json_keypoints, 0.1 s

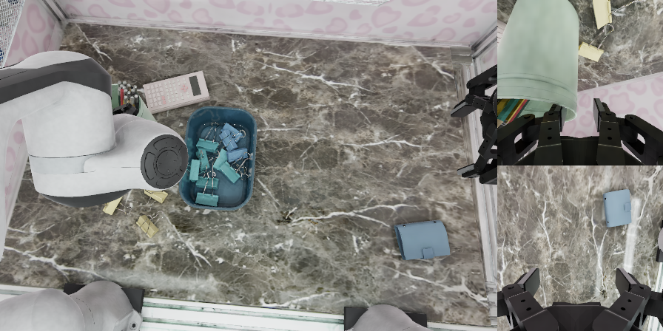R 335 -305 313, 1 1 -100, -100 -2 -1, 85. L 374 316 155, 37 64 -67, -86 50 0, 32. Camera 147 -3 754, 28 2 -96, 8 -100 0
{"right": {"points": [333.9, -306.5, 432.5, 387.3, -304.4, 313.0, 282.4, -306.1, 312.1]}, "left": {"points": [329.0, 239.3, 236.4, 351.3, 328.9, 155.5, 396.0, 302.8, 155.4]}}

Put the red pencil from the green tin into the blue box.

{"left": {"points": [330.3, 238.9, 238.1, 353.3, 328.7, 157.5, 397.9, 302.8, 158.0]}}
